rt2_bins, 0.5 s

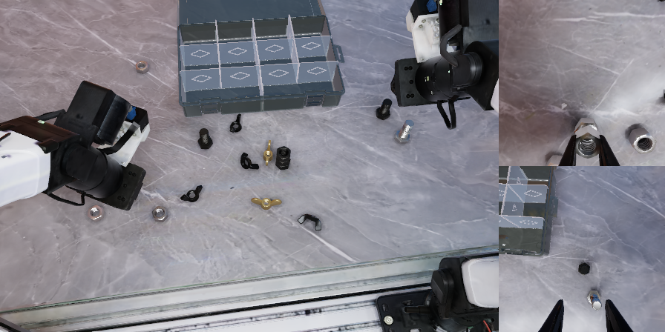R 327 -308 134, 58 -1 -82, 0 -100 0, 40. L 253 156 37, 26 -14 -96, -50 -87 0, 23. Camera -101 6 706, 48 -7 -87, -14 -99 0

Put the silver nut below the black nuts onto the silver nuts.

0 128 128 128 128 128 128 147 128 128 127 128 128 128 204
